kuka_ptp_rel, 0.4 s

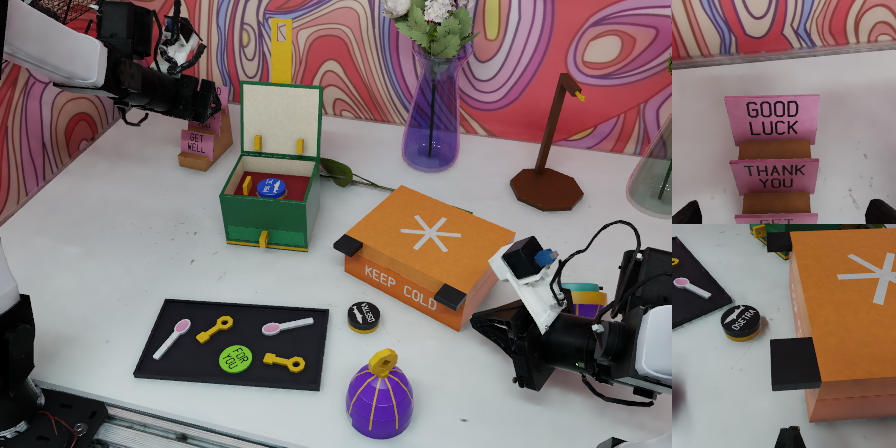R joints -5 68 11 4 -58 -48, 218 -182 60, 41 81 -41, 89 -45 0, 0. L joints 3 107 68 4 8 7, 524 322 122, 82 -7 -57, -9 -100 -2, 81. Camera -243 -130 566, 74 20 -64, 26 -97 0

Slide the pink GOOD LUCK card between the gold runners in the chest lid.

R: PTP_REL {A1 -0.12, A2 -0.07, A3 -0.01, A4 -0.32, A5 -0.09, A6 -0.20}
L: PTP_REL {A1 0.07, A2 2.00, A3 1.89, A4 0.93, A5 -0.19, A6 -0.69}
L: GRIP(82.2)
